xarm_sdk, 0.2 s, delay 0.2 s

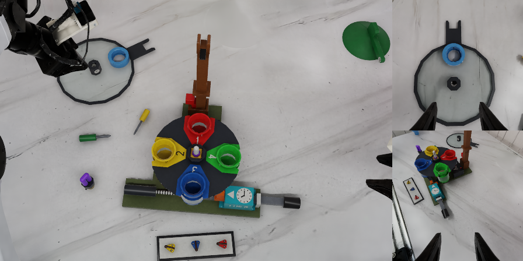R 198 -280 221, 41 67 -62, 85 -53 0, 40. L 503 252 89, 26 -46 -85, -88 -48 0, 49. Camera -10 16 853, 41 -1 -91, -1 -100 1
right.set_servo_cartesian([198.0, -279.8, 221.3, 179.8, -51.7, 58.3])
right.set_gripper_position(370)
left.set_servo_cartesian([502.6, 251.6, 88.7, -179.9, -31.7, -61.2])
left.set_gripper_position(452)

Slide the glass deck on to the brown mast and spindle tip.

right.set_gripper_position(375)
left.set_servo_cartesian([506.5, 255.8, 71.5, -179.8, -29.9, -60.8])
left.set_gripper_position(458)
